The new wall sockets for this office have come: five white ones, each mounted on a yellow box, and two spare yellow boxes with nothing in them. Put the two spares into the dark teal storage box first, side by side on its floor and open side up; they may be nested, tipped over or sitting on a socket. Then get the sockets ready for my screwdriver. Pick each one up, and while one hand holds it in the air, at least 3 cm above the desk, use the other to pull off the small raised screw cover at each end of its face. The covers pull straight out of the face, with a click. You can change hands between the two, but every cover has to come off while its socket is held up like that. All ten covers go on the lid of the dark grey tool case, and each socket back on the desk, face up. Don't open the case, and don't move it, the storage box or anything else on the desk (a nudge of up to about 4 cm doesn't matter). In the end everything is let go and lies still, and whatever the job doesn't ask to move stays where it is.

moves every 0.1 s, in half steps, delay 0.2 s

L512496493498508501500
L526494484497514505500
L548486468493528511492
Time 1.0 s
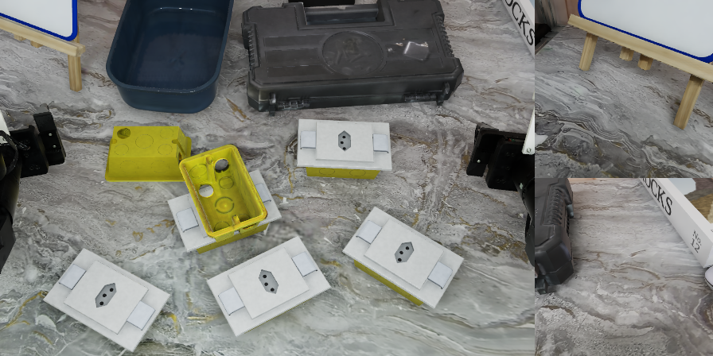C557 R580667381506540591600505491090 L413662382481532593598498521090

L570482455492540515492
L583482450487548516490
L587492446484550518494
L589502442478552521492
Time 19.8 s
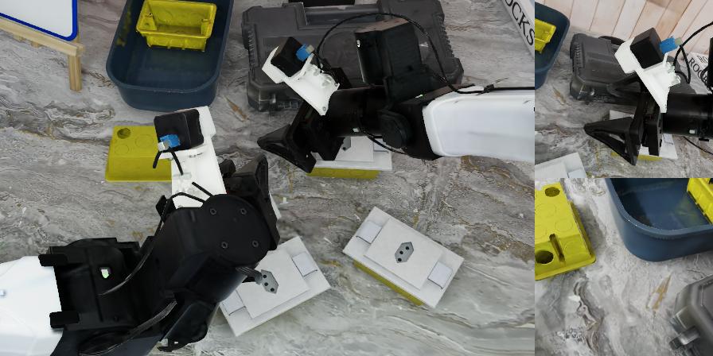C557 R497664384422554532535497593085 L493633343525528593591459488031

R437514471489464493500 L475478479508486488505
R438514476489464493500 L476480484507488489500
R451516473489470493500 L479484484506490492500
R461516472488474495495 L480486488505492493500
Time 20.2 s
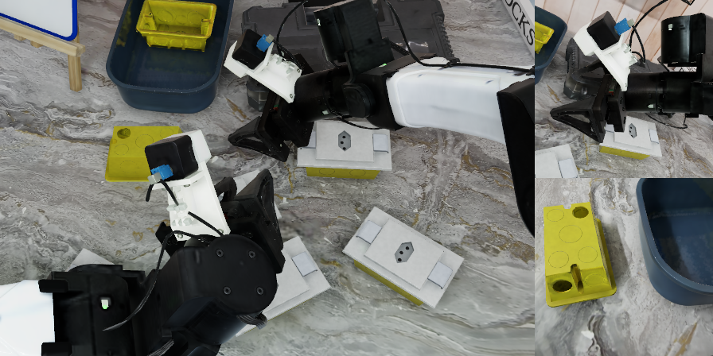C557 R486663384419555519520496598085 L494630338524524594588455489035

R468516474489476496495 L478488492505492496500
R470514476489478496500 L479488494503494497500
R471514477490480498500 L481490495503494497500
R474512475490482498500 L482490494503496497500
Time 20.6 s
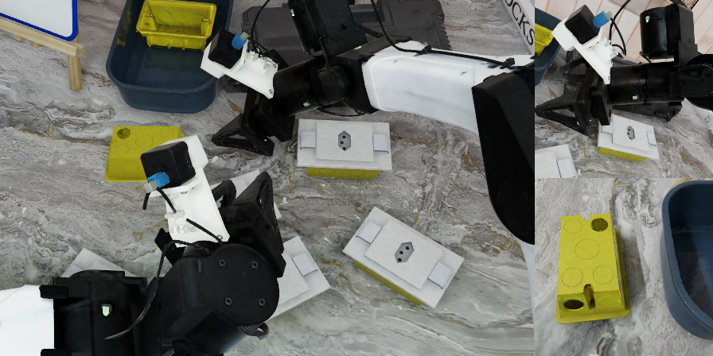C557 R481664384418557511511497599080 L493630337523523595588454490035

R475512476490482498500 L483492496
R475510479490484498500 L489496496
R475510479490484498500 L494500499
R482512478490486498500
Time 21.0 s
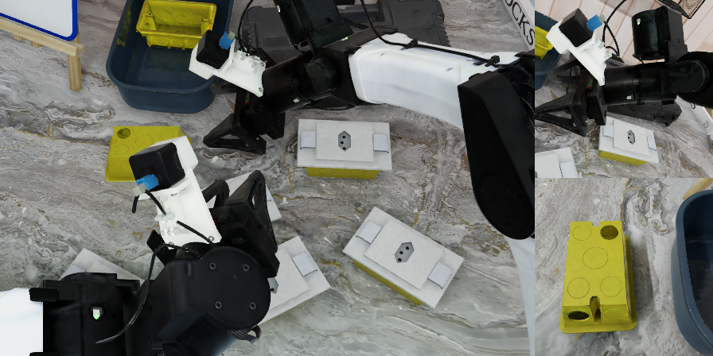C557 R478664383419558506505497600080 L491628336522521595587452490035

R486512477490488498500
R492512478492490499500
R492512481492492499500
R492510481492492499500
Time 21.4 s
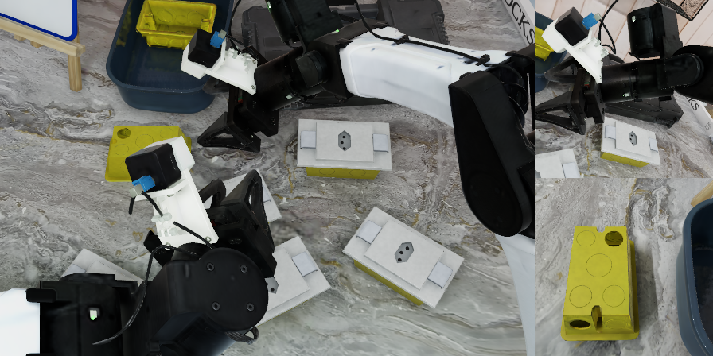C557 R476664383419559503502498600080 L491628336522521595588453491035

R492510481492494499500
R493508485493494501500
R495506488496496501500
R499502496
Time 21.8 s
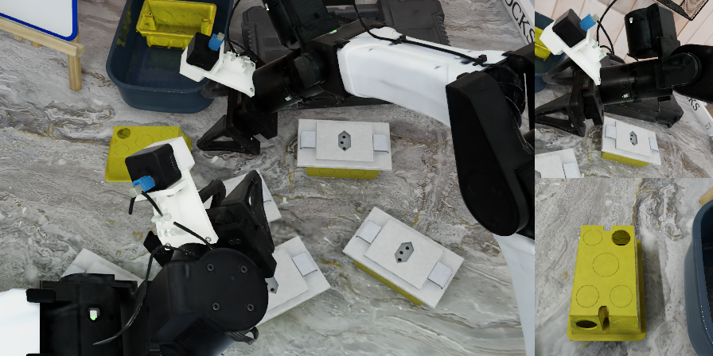C557 R476665381419559500500500600080 L491629336521521595588453491035

hold
hold
hold
hold
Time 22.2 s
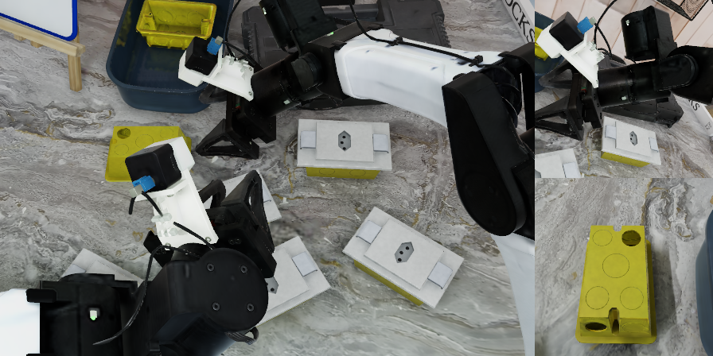C557 R475665380419558498499502600080 L491629336521521595588453491035

R487510500
R475522498
R455542496
R444550495
R452544501
R458532509503506500500
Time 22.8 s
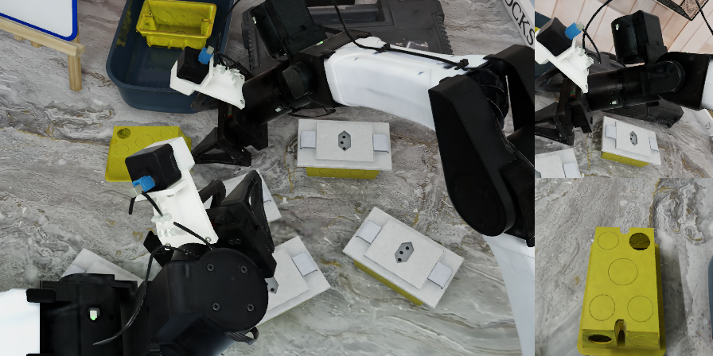C557 R470671378419558495496502600080 L491629336521521595588453491035

R466518518504508502500
R467514520504508502500
R473514517503508500500
R476514512502508499500
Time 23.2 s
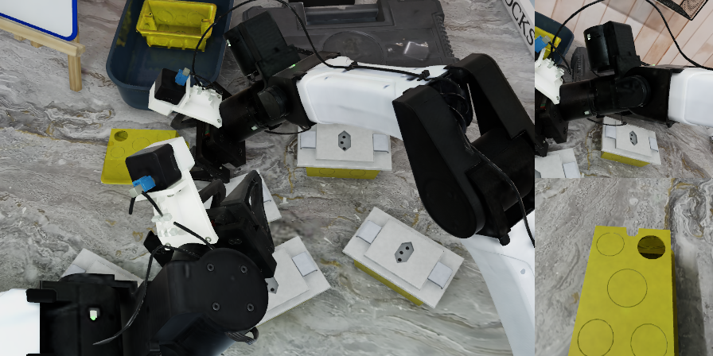C557 R464676377419558495495502600080 L491629336522521595588453491035

R481516511503508497500
R483516511500508497500
R483516511502508499500
R485512513502508499500
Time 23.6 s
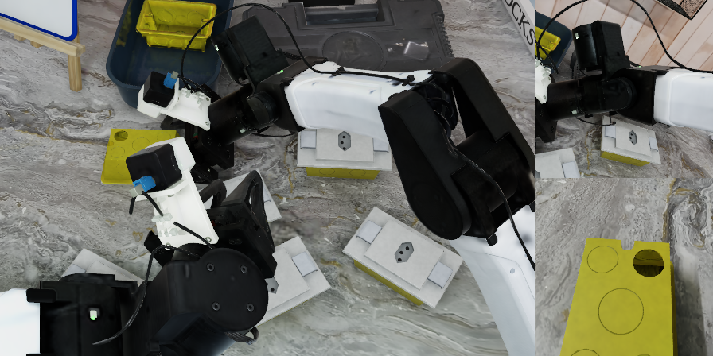C557 R461678377419558495495502600080 L491629336522521595588453490035

R485512513502506499500
R487508513502506499500
R492504512502506499500
R498504510502506499500
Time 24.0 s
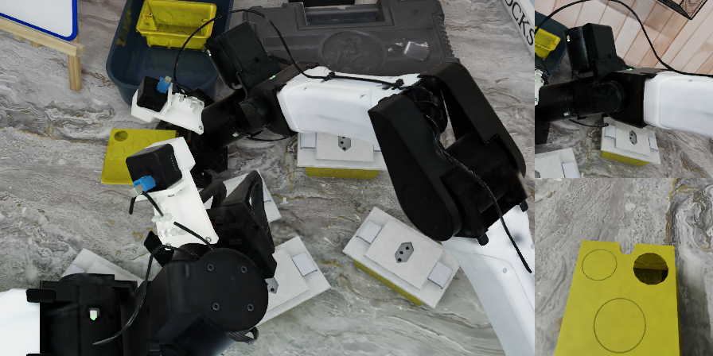C557 R459680378418558495495502600080 L491629336522521595588453490035

R499502508502508499500
R499502508502508499500
R499504508502506499500
R499504506
R501504502
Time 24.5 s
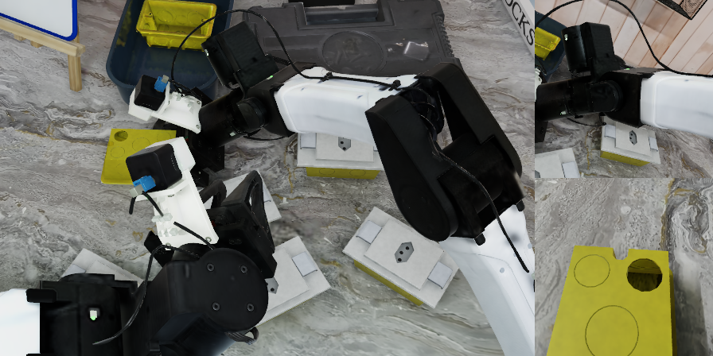C557 R458679379418558497497501600080 L491629336522521595588453490035

R501504502
R502504499
R502504499
R503504497
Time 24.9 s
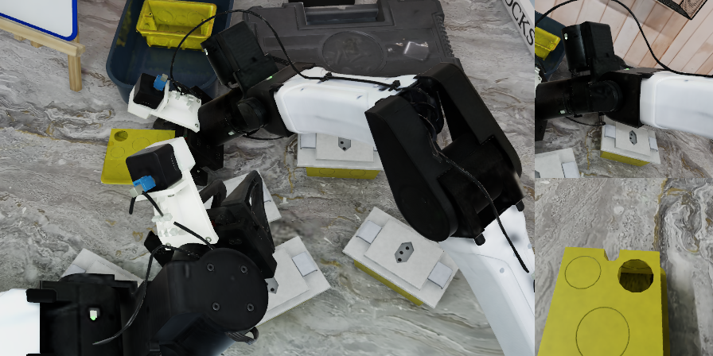C557 R458679379419558498498501600080 L491629336522521595588453490035

R503504497
R503504497
hold
hold
hold
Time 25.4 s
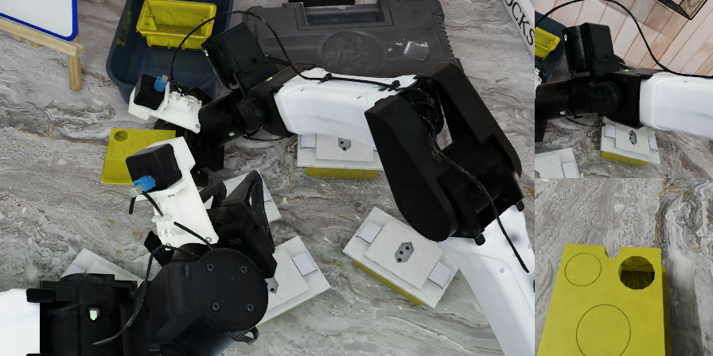C557 R458680379419558498498501600080 L491629336522521595587453490035

R500500500500500500460
R500500500500500500460
R500500500500500500460
R500500500500500500460
R500500500500500500460
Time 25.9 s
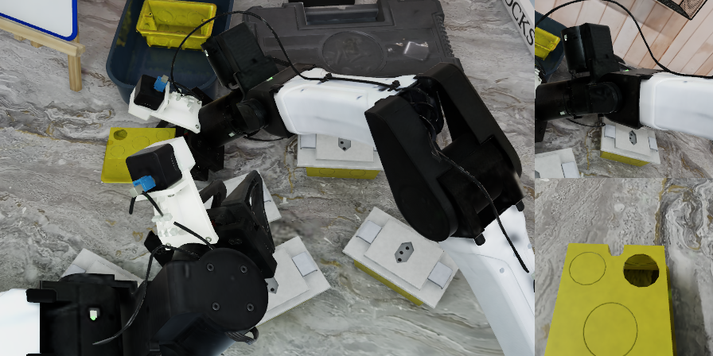C557 R458680379419558498498501600062 L491629336522521595588453490035

hold
R500476500
R500452500
R503424497497502500490
R506396495494502499490
R505392496
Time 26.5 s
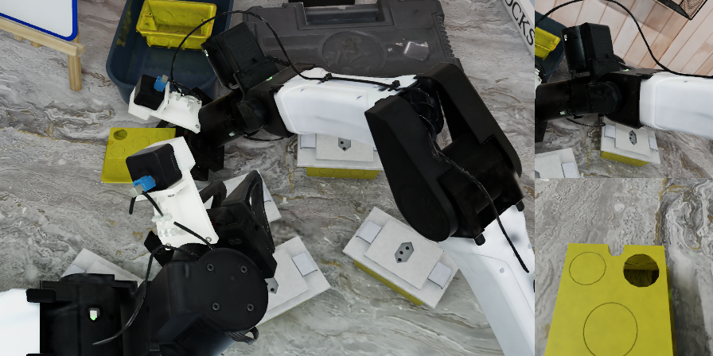C557 R458680379419559497498502600062 L491629336522521595588453490035

R509386498485510504490
R515392496474516506490
R524406491460520505490
R527412488454520507490
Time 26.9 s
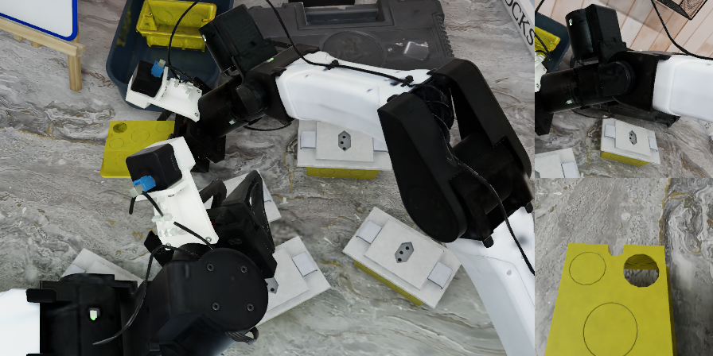C557 R460673377421561495502511599062 L491629336522521595588453490035

R528414487452522508490
R531412490452524508490
R531412487451524510490
R534418482450522508490
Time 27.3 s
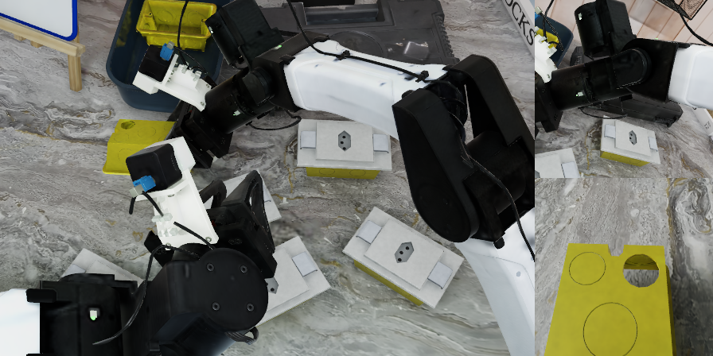C557 R463669375421560489513534593062 L491629336522521595588453490035

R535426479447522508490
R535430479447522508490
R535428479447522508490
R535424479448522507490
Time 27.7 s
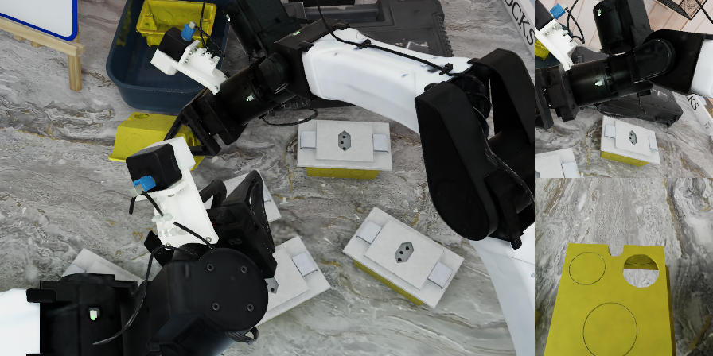C557 R468664372419557484524556579062 L491629336522521595588453490035

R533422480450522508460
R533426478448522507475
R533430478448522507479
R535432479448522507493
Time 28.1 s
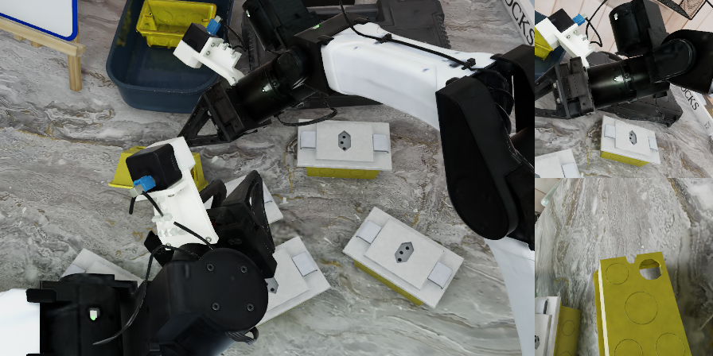C557 R472660370417552480532574559007 L491629336522521595588453490035

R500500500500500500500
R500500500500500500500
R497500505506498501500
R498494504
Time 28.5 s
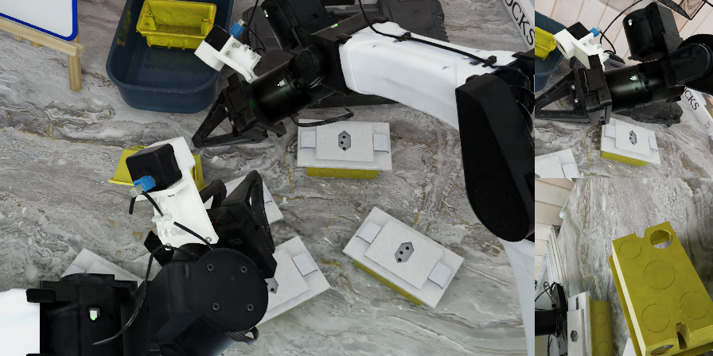C557 R475659368416550478536581545000 L491629336522521595588453490035

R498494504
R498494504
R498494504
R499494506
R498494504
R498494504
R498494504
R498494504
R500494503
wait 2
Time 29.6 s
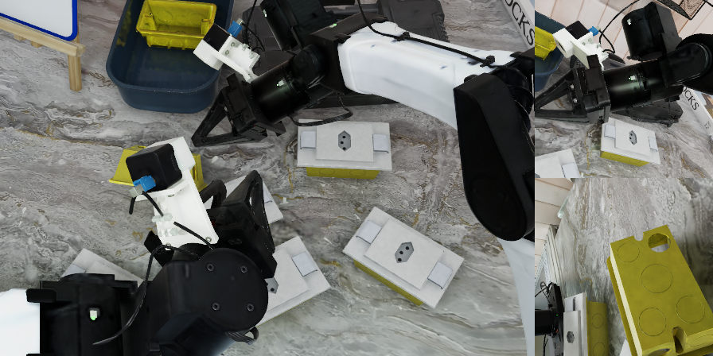C557 R475658369416550478536581546000 L491629336522521595588453490035

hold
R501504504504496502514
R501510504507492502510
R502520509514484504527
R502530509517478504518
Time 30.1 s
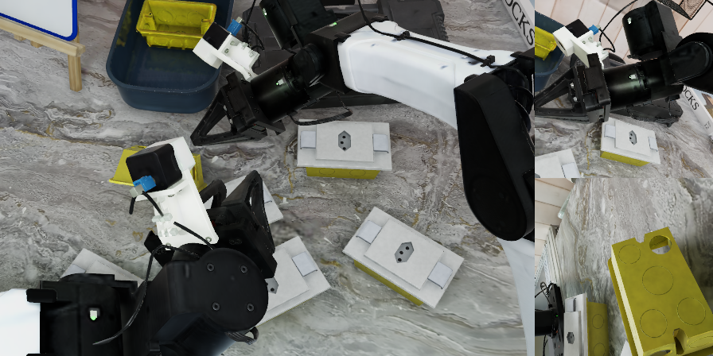C557 R475658369416550479535580548011 L491629336522521595588453490035

R502536506519474507531
R505536503519470507521
R508532504519470510531
R509528505520470512521
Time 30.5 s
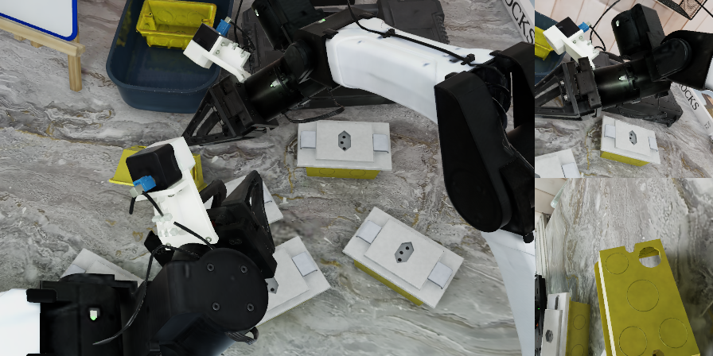C557 R473663371418551475528576559049 L491629336522521595588453490035

R502530496516474510522
R493532488512476508511
R478530479505482506506
R471526477502488506500
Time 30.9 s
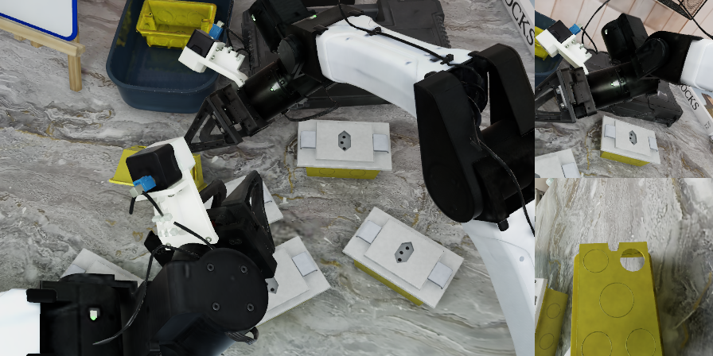C557 R473668374419551471518569570079 L491629336522521595588453490035

R467520473498492504500
R468514474498494504500
R474518478495498504500
R482522481493500501500
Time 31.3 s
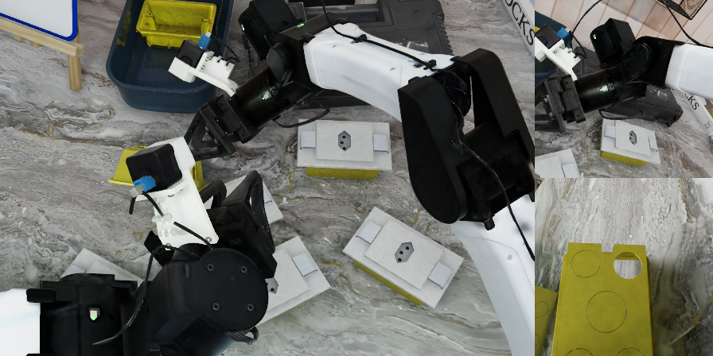C557 R469670372420551469514567573080 L491629336522521595588453490035

R485526482492500499500
R485524482492500499500
R483526480492500499500
R483528480490500498500
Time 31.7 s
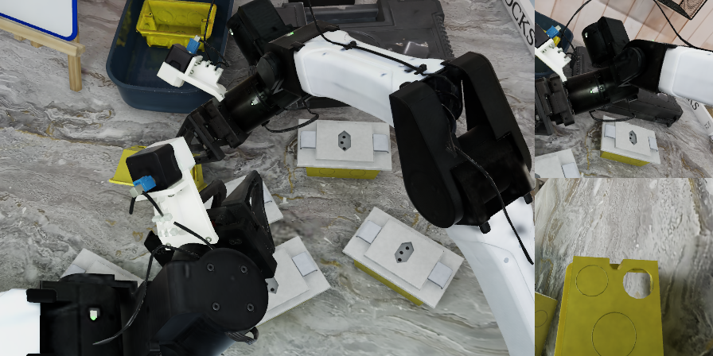C557 R466671371419550469513566574080 L491629336522521595588453490035

R488528482490500498500
R494526484492500496500
R499520486493500498500
R501518489493500498500
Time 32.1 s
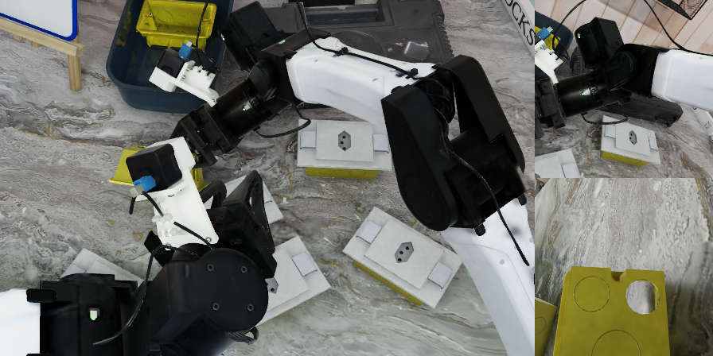C557 R464672370419549469512567573080 L491629336522521595588453490035

R503518487492500496500
R503516487492500496500
R503516487493500498500
R501514489495500497500
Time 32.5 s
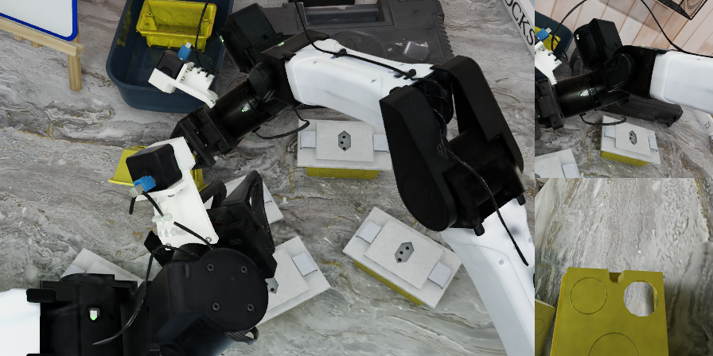C557 R464673370419549469513567573080 L491629336522521595588453490035

R499508493
hold
R498496501
R500496503
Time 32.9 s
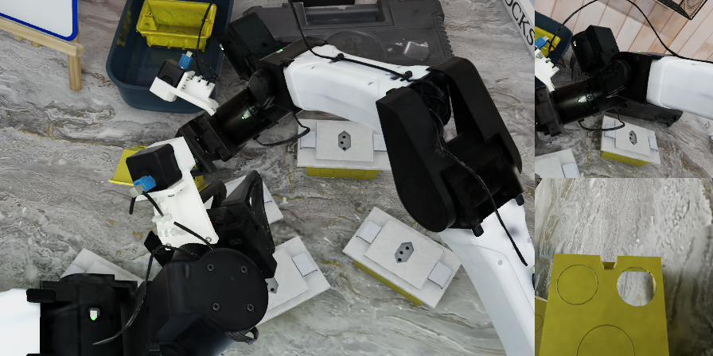C557 R464675368420550467514569571080 L491629336522521595588453490035

R500496503
R500496503
R500496503
R500496503
R500496503
R500496503
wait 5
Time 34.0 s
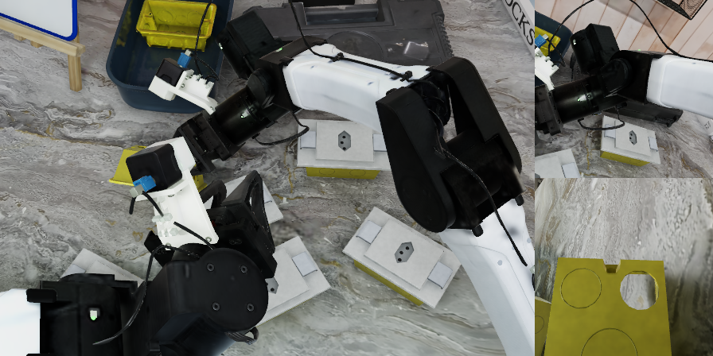C557 R464675369420550467514569571080 L491629336522521595588453490035

R500500500500500500460
R500500500500500500460
R500500500500500500460
R501500502500500500460
R501500502501500502460
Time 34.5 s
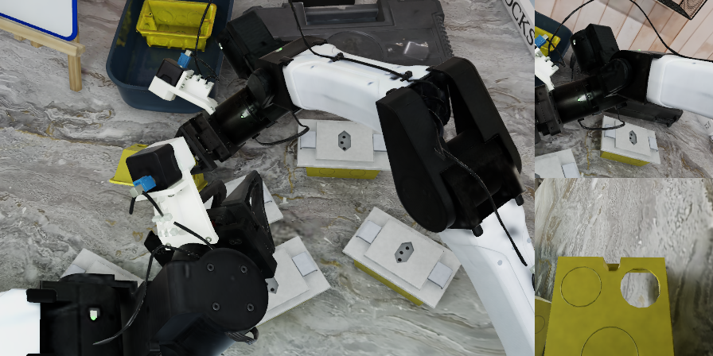C557 R464675369420550467514569571062 L491629336522521595588453490035

hold
R500476500
R500454500
R504424499497500500490
R507398499496502501490
R509402498
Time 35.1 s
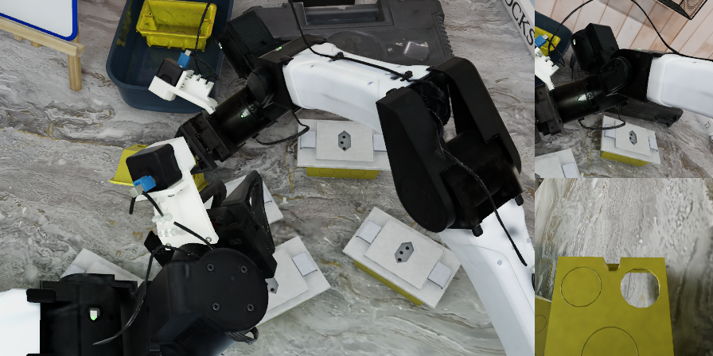C557 R464673369420550466514570570062 L491629336522521595588453490035

R519410489483510501490
R528412484472516500490
R536416481462522501490
R542420481454526501490
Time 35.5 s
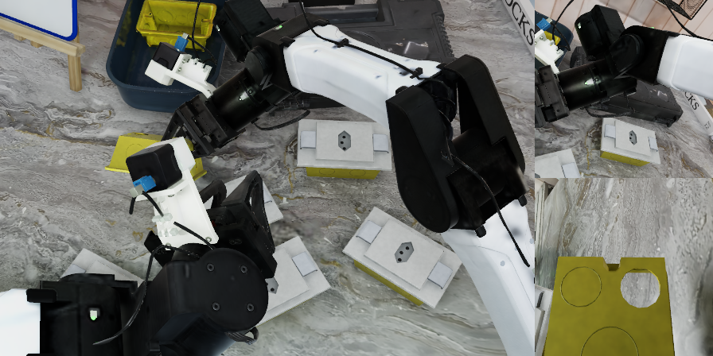C557 R465666368420550466518574565062 L491629336522521595588453490035

R541426484453526503490
R538428487454526504490
R535428486455526506490
R537426485455526506490
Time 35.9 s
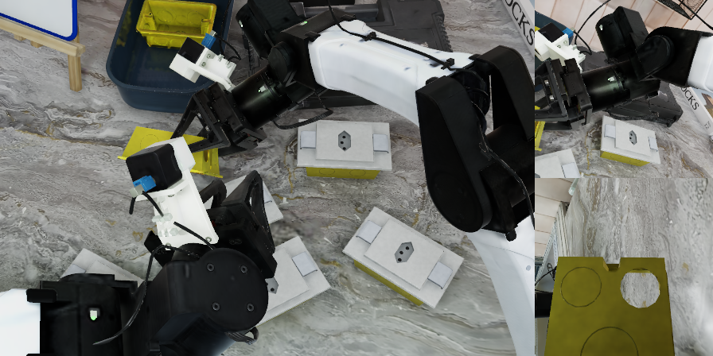C557 R471661365417545466529586541062 L491629336522521595588453490035

R535424486457526504490
R537424488458526506490
R537426488458526506490
R538430487457526504490
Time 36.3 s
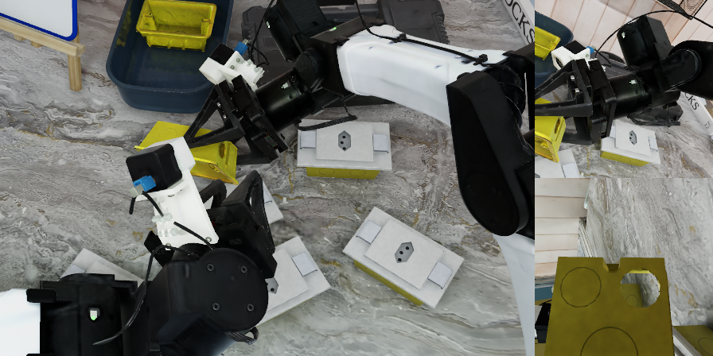C557 R477656363414539468536592514062 L491629336522521595588453490035

R537430488457526504490
R537432488457526504490
R538432487457526504490
R538434487457526504490
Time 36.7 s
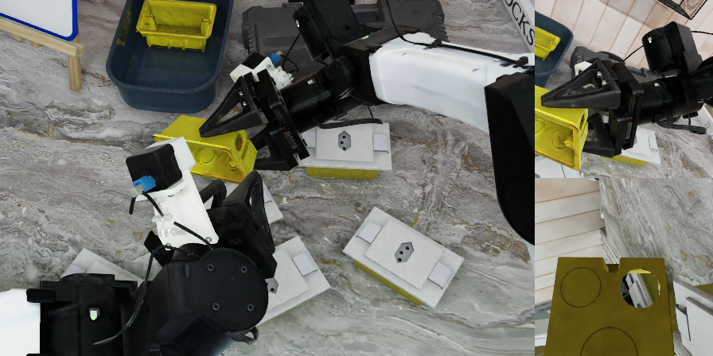C557 R483652361410534472539591486062 L491629336522521595588453490035

R538434487457526504490 L499504498503502497500
R538436487460524505490 L496506498507502496500
R526446491473518505490 L496506498507502496500
R524450491475516505490 L495500497511504491500
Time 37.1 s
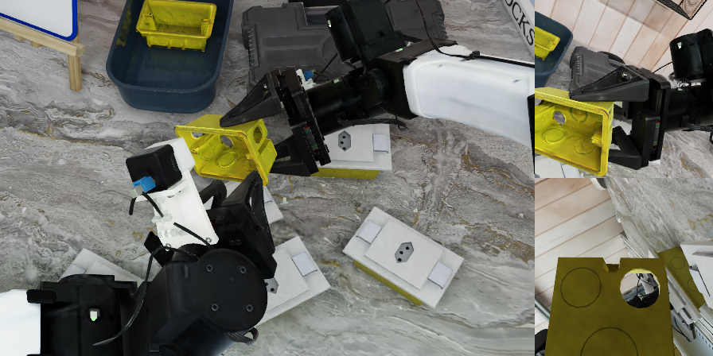C557 R489647359407530477537583459062 L491630336522520595588453490035

R522454489478514505490 L496492495514504486500
R525456487478514505490 L493494495516506484500
R522456492484510506490 L497484497513504484500
R519458492488510505490 L502478496514504483500
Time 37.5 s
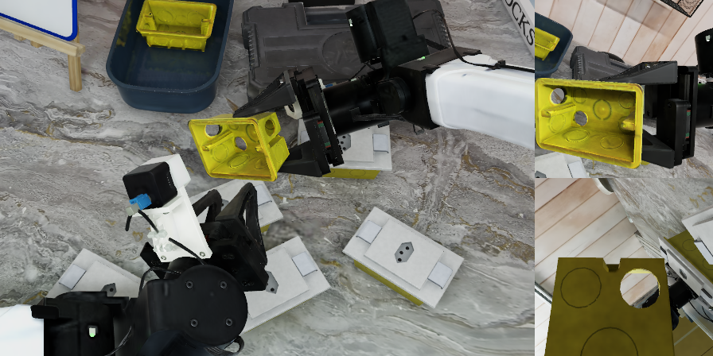C557 R492644358406528481534575443062 L489634336524516596587454486035

R518460490489508506490 L502478496513504484500
R521464488488510505490 L499488496513506487500
R521462488488510505490 L501492494513506487500
R518464490493508504490 L503490495511506488500
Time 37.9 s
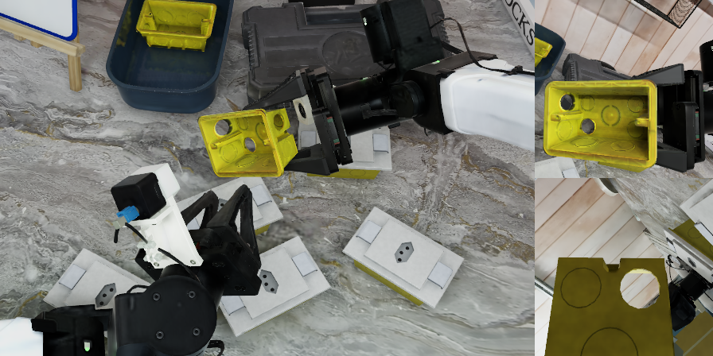C557 R494642358405526483531569434062 L488634336526509596585450482035

R512466493499504506490 L506488495508504491500
R508470494504502505490 L507484496505504491500
R508474494505502506490 L507486496502504493500
R508474494507500505490 L505492496
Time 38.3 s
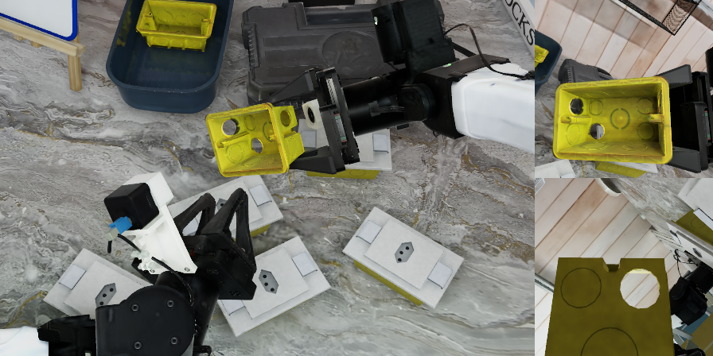C557 R496641357405526484529565429062 L488633335527505596583448480035

R508474494508500506490 L505494496
R506476495508500506490 L505494496
R503484495505500503490 L503496497
R500496497 L503496497
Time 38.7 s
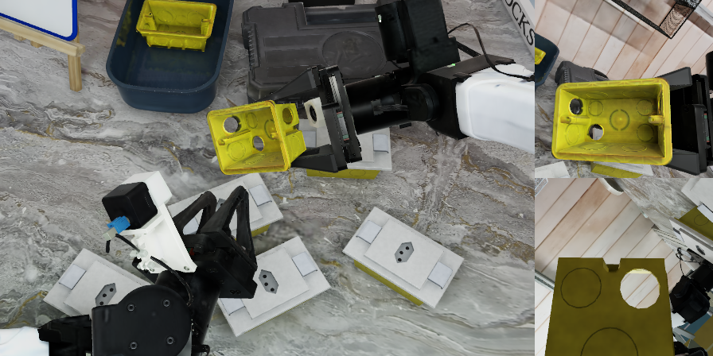C557 R496638357404524485527567431062 L488633335527504596582447479035

L502496499
L500496500
hold
hold
hold
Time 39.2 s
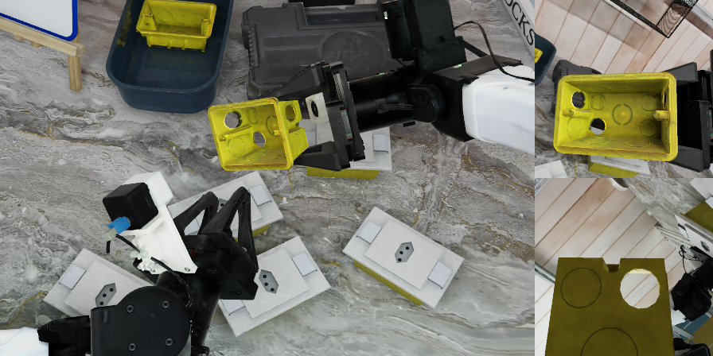C557 R497637357404524486527568431062 L488633335528504596582447478035

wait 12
L512490511
L522482523501500502500
L540466542504502502500
L549460556
L551462552505504503500
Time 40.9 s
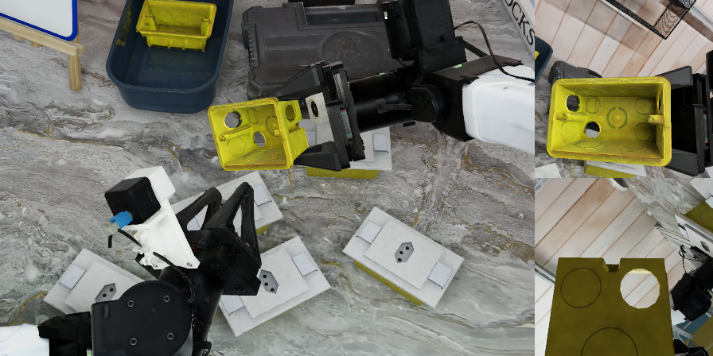C557 R497637357404524486527568431062 L490630337528503596581446478035

L547474547503504503500
L540488542501504504500
L533496540
L527500532
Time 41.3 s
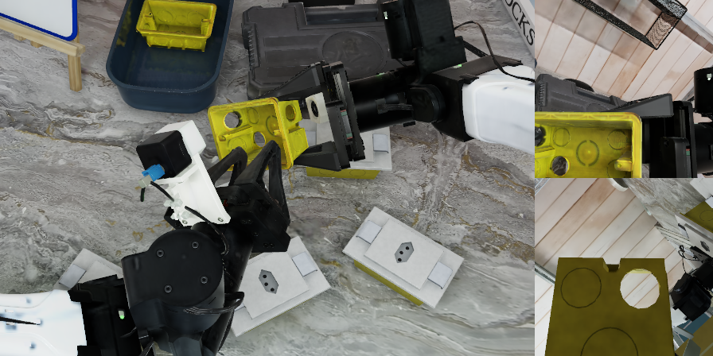C557 R497637357404524486527568431062 L497625345528502596582447477035

L522502526
L519504523
L516504523
L516502523
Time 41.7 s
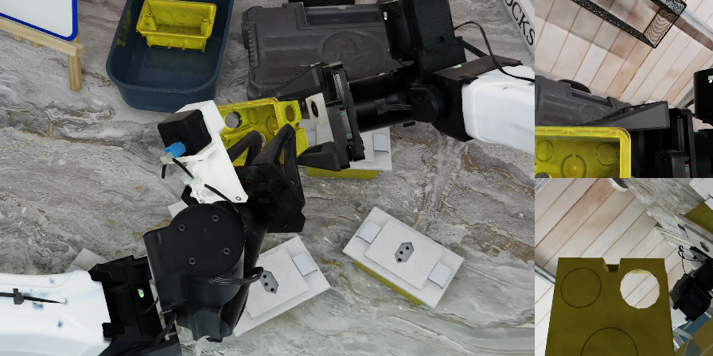C557 R497638357404524486527567431062 L500626349529503596582448477035

L516500523
L516498523
L514496520
L510492515
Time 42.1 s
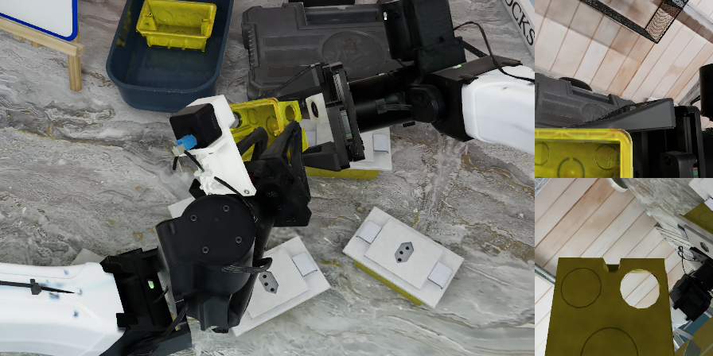C557 R497638357404524486527567431062 L501628352529504596583449477035

L508488509505500496500
L506488508505500496500
L505490509503500495500
L505492509
